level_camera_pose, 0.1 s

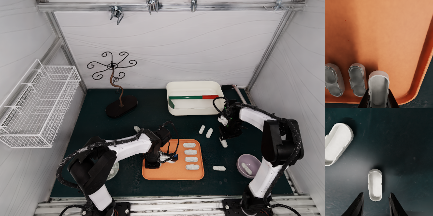R 353 820 484, -1 100 3, 98 1 20, 38. L -38 822 338, 2 100 2, 0 2 -100, 23. Camera 865, 1 76 65, 100 -1 0
R588705371499600503598501520038 L491706335502600502500502400023

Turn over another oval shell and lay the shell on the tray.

R588707370500600499598501521039 L489707333500600500501500400018
